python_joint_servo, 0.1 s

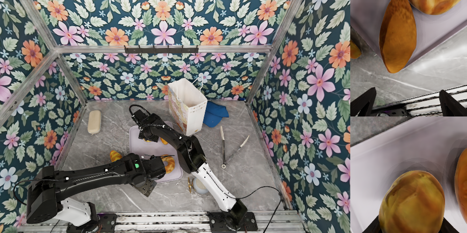R joints 46 153 145 -64 8 53, 425 90 32, 29 12 -95, -14 -98 -16, 61. L joints -64 86 62 -67 -13 -32, 141 99 107, 20 11 -97, -52 -83 -20, 88. Camera -124 -52 893, 63 -1 -77, -1 -100 0
right.servo_j([0.795, 2.673, 2.527, -1.112, 0.132, 0.928])
right.gripper.move(0.061)
left.servo_j([-1.123, 1.496, 1.084, -1.172, -0.223, -0.567])
left.gripper.move(0.088)

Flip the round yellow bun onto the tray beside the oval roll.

right.servo_j([0.796, 2.686, 2.535, -1.141, 0.140, 0.936])
right.gripper.move(0.056)
left.servo_j([-1.122, 1.511, 1.106, -1.236, -0.244, -0.610])
